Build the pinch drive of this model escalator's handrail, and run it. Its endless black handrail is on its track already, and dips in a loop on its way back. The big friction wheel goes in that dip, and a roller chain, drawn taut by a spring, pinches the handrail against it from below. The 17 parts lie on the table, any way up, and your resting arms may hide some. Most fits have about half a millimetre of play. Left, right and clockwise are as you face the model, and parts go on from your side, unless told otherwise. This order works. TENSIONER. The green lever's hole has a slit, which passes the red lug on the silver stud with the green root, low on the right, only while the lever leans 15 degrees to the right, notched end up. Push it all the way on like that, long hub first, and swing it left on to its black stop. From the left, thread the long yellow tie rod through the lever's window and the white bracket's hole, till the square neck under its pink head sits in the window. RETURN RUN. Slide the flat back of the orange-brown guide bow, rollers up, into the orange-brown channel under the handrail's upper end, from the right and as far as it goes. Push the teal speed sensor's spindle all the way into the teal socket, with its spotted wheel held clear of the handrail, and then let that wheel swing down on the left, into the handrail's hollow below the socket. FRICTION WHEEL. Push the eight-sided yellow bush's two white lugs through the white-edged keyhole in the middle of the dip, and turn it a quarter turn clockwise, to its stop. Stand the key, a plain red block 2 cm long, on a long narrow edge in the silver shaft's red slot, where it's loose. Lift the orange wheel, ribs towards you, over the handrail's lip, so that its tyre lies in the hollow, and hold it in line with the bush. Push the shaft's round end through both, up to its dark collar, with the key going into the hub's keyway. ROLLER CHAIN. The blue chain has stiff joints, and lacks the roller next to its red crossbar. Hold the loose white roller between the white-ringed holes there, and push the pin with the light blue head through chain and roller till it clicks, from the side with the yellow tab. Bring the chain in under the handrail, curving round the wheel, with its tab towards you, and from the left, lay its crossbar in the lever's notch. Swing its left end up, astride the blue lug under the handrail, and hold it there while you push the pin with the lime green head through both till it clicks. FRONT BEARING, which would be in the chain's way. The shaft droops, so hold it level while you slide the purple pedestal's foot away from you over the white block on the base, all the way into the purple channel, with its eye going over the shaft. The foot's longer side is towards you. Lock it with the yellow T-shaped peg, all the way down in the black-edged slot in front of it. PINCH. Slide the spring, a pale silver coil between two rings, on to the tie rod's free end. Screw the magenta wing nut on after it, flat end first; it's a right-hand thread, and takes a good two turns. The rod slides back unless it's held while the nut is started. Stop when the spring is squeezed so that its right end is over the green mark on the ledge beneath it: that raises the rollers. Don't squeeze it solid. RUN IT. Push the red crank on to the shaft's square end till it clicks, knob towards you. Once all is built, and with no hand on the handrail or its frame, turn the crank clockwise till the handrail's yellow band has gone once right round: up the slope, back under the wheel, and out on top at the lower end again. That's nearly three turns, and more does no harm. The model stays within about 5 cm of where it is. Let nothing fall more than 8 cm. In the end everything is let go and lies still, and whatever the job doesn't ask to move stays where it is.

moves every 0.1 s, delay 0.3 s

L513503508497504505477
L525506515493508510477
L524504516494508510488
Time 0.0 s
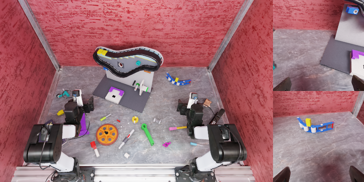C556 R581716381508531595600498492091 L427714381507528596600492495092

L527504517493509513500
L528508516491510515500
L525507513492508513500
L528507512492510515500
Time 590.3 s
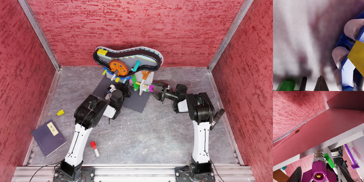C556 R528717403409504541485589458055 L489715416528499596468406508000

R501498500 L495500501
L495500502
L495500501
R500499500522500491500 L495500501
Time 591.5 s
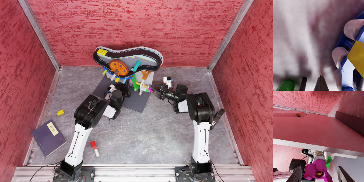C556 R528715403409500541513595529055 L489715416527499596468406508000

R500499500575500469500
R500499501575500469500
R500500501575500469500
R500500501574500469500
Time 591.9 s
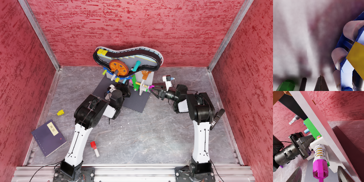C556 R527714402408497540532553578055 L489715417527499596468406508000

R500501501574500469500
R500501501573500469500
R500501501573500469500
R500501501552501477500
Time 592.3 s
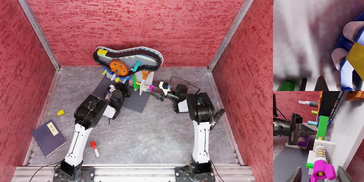C556 R527714400407496536535467588055 L489715416526499596468406508000

R500501502531501486500
R500501502513501493500
R500501501504500497500
hold
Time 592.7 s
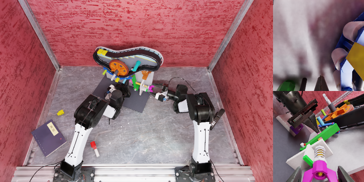C556 R526714399406498533518414547055 L489715416526499596468406508000

hold
R500501501497501500500
hold
R500498501
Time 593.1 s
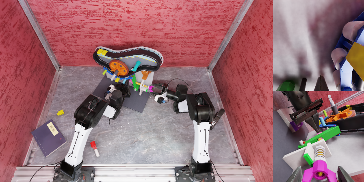C556 R526715399405498533514408538055 L489715416526499596468406508000

R500497501
R500497501
R500496501
R500497500
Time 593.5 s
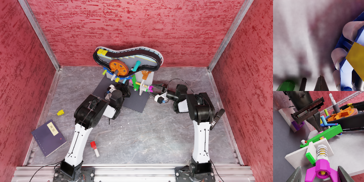C556 R526716399405500533514409540055 L489715416526499596468406508000

R500498500
hold
hold
hold
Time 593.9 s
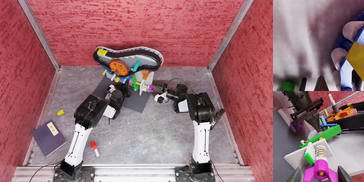C556 R526715399405500533514409540055 L489715416526499596468406508000

R501500500
R502500499
R503500499
R504499499
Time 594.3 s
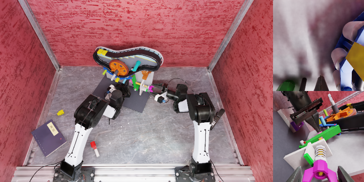C556 R526715399406500533514410540055 L489715416526499596468406508000

R504498500495500502500
R503498499490500505500
R501499499491499504500
R500500499494499503500
R500500499497499502500
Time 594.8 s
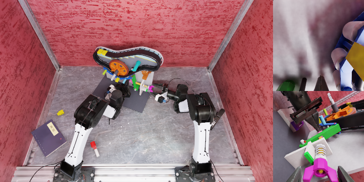C556 R527715399406500533516411542055 L489715416526499596468406508000

hold
R500500499500499500460
R500501499500499500460
R500501499500499500460
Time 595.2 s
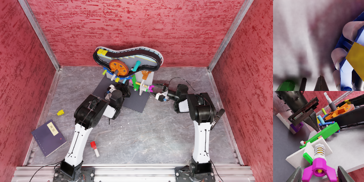C556 R527715399406499534518414548055 L489715416526499596468406508000

R501501499500499500460
R501501499500500500460
R500501499480500508490
R500501500460500517490
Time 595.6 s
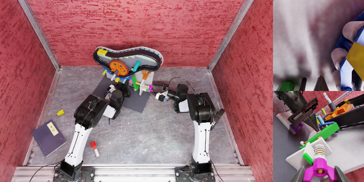C556 R527714399406499534518415549045 L489715416526499596468406508000

R500501500444500524490
R500501499436500527490
R500501500431500529490
R500502500429500529490
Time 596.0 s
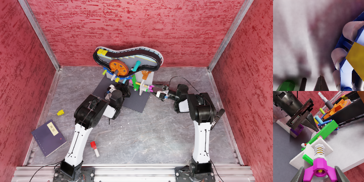C556 R528714399406498534525428565045 L489715416526499596468406508000

R500502500428500530490
R500502500428500530490
R500502500427500530490
R500502500427500530490
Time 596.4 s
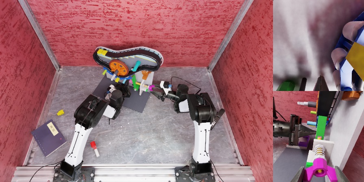C556 R528713400407496537537490592045 L489715416526499596468406508000

R500502500427500530490
R500502500427500530490
R500502500427501530490
R500502500428501530490
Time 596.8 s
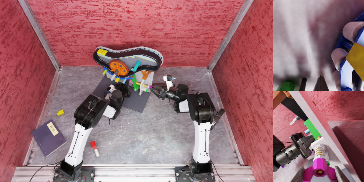C556 R528713402408498540530561573045 L489715416526499596468406508000

R500502500428501530490
R500502500428501530490
R501502499448500522490
R501501499468500514490
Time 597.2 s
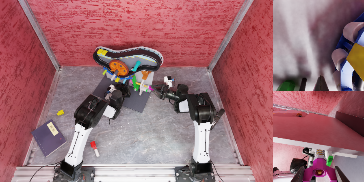C556 R529714402409500541510597522045 L489715416526499596468406508000

R501501499484500507490
R501501500493500503490
hold
hold
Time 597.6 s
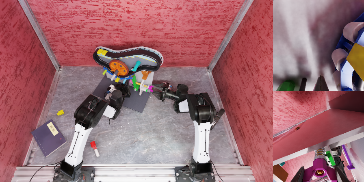C556 R529715403409503541488593465045 L489715416526499596468406508000

hold
hold
R501501500502500499514
R501501500502500499510
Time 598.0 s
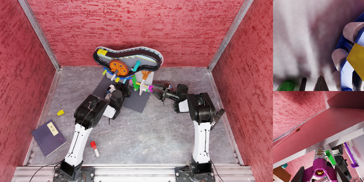C556 R529715402409504541485590458045 L489715416526499596468406508000

R501501500502500499508
hold
R497501498
R497501498
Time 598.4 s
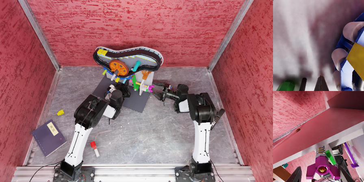C556 R529715403409504541485590459055 L489715416526499596468406508000

R498501499
hold
hold
hold
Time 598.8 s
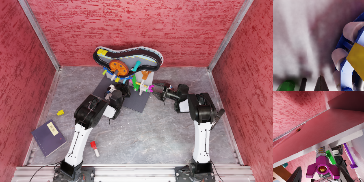C556 R530715403409504541485591460054 L489715416526499596468406508000

R499501500520500492500
R499501500541500483500
R499501500558500476500
R499501500566500472500
R500501500571500471500
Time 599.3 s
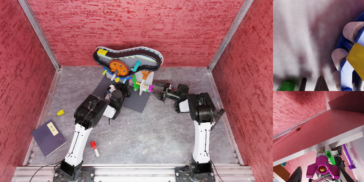C556 R530715403409503542489594468054 L489715416526499596468406508000

R499501500573500470500
R499502500574500469500
R499503500574500469500
R500503500574500469500
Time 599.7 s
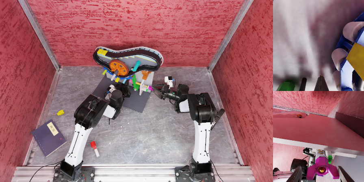C556 R530714403409500542513595529054 L489715416526499596468406508000

R499503500574500469500
R499503500574500468500
R499504500574500468500
R499504500573500468500
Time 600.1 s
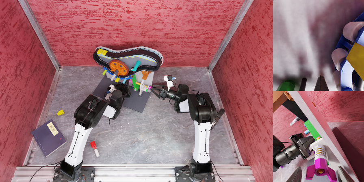C556 R529713402408496540534544583054 L489715416526499596468406508000

R499504500572500469500
R500504500572500469500
R499504500572500469500
R499504500551500477500
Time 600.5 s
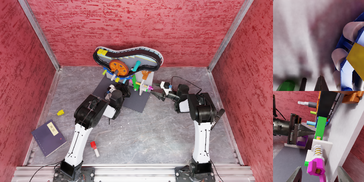C556 R529713400407496537536466587054 L489715416526499596468406508000

R500504500530500486500
R499504500513500493500
R499504500504500497500
R500504500
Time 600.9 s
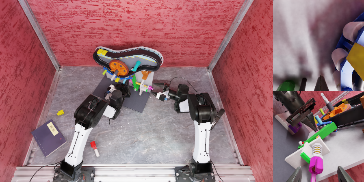C556 R528714400406498534519413546054 L489715416526499596468406508000

R500504500
R499504500497500500500
R499504500496500500500
R500503500497500500500
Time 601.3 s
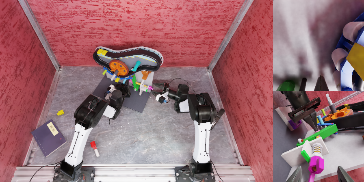C556 R528714399406498534515408537054 L489715416526499596468406508000

hold
hold
hold
hold
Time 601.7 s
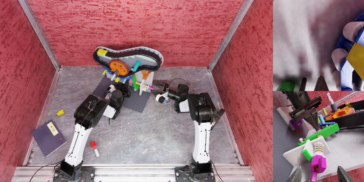C556 R528715399406499534515409539054 L489715416526499596468406508000

hold
R498499499
R497499499
R496500499
R495499499
R497499499479500509500
R498499499458500518500
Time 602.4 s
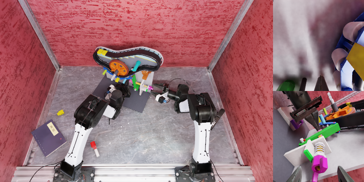C556 R528715399406500534515409540054 L489715416526499596468406508000

R499499500442501525500
R500499500433501529500
R500499500429501530500
R500498501427501531500
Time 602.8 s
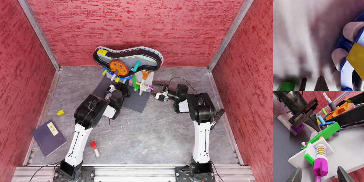C556 R527715399406499534522422558054 L489715416526499596468406508000

R500499501426501531500
R499499501426501532500
R500499501426501532500
R500499501426501532500
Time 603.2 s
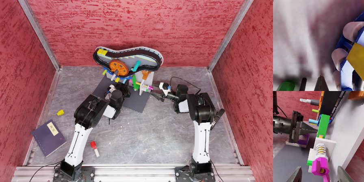C556 R528714400407497536536484592054 L489715416526499596468406508000

R500499501447501523500
R500499501468501514500
R499499501485501507500
R500499501494501504500
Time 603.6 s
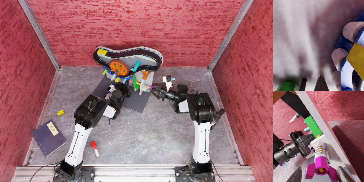C556 R528714401408498539533551580054 L489715416526499596468406508000

R500499501498501502460
R500499501500501501460
R500499501501501501460
R499499500502500500460
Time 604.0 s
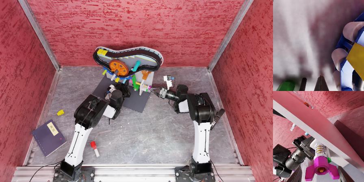C556 R528714401408499540526575561050 L489715416526499596468406508000

R499499500502500500460
R500500500481500508490
R500501500460500517490
R500501501443501524490
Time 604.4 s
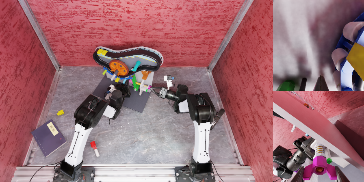C556 R528714401409499541526575560045 L489715416526499596468406508000

R500501501434501528490
R500502500429500529490
R500501500427500530490
R500501500447500522490
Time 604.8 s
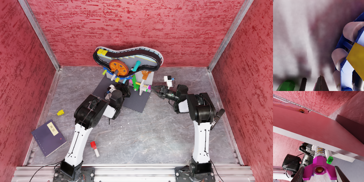C556 R528714402409500542513595530045 L489715416526499596468406508000

R500501500467500514490
R500501500483500507490
R500501500491500503490
R500501500496500502514
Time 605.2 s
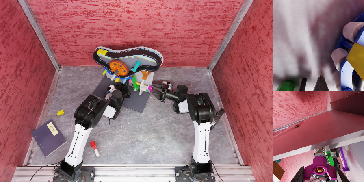C556 R528715402409503542489595470045 L489715416526499596468406508000

R500501500498500501510
R500501500499500500509
hold
hold
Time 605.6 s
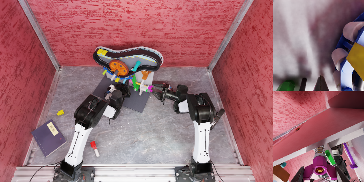C556 R528715402409503541485591460050 L489715416526499596468406508000

hold
hold
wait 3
R500501500521500491500
R500500500542500482500
